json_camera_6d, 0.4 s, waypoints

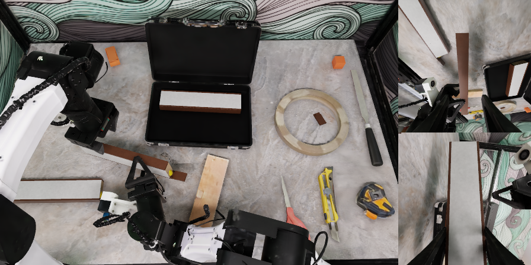R -139 82 778, -26 -83 49, -15 -46 -87, 58. L -212 15 731, 12 47 88, 35 -85 40, 54. Camera 840, 0 -45 -89
{"right": {"position": [-0.139, 0.082, 0.778], "rotation": [-0.954, 0.301, 0.003, -0.148, -0.462, -0.874], "gripper": 0.058}, "left": {"position": [-0.212, 0.015, 0.731], "rotation": [-0.930, -0.255, 0.265, 0.347, -0.847, 0.403], "gripper": 0.054}}

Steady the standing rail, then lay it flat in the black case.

{"right": {"position": [-0.139, 0.076, 0.771], "rotation": [-0.959, 0.284, -0.011, -0.127, -0.464, -0.877], "gripper": 0.018}, "left": {"position": [-0.208, 0.037, 0.773], "rotation": [-0.929, -0.256, 0.268, 0.348, -0.849, 0.398], "gripper": 0.054}}
